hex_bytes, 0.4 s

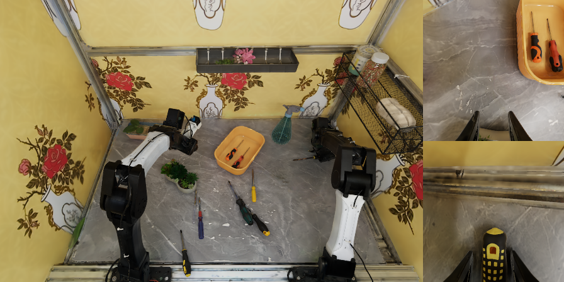R 520 863 621, 53 82 22, 13 18 -97, 43. L -94 750 590, 35 83 42, 82 -6 -57, 34. Camera 882, -1 77 64, 100 2 0

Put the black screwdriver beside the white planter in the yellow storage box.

8008008008008008008AD7947CD7A281F7FF7FDA2A
